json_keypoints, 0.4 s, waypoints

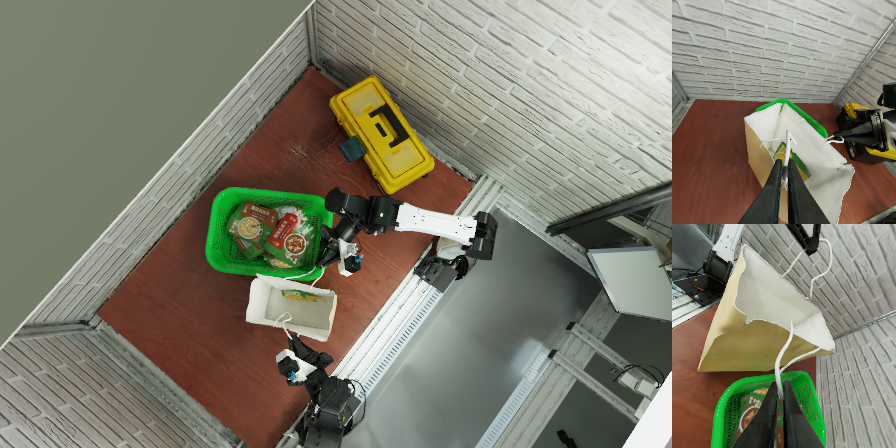R 263 -28 299, 2 93 -37, 72 24 65, 5. L 193 157 378, 89 -30 -35, -23 -95 22, 5. Camera 171 26 1443, 11 -14 -98, -78 -62 0
{"right": {"points": [261.2, -139.6, 343.8, 254.6, -31.2, 291.5, 272.3, -25.2, 307.4]}, "left": {"points": [86.4, 192.2, 420.2, 190.1, 144.8, 381.0, 195.8, 168.5, 375.4]}}

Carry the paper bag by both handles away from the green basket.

{"right": {"points": [314.9, 11.7, 348.7, 310.5, 121.1, 298.4, 324.6, 125.9, 311.7]}, "left": {"points": [135.3, 341.1, 428.9, 239.7, 295.3, 390.3, 244.3, 314.2, 385.5]}}
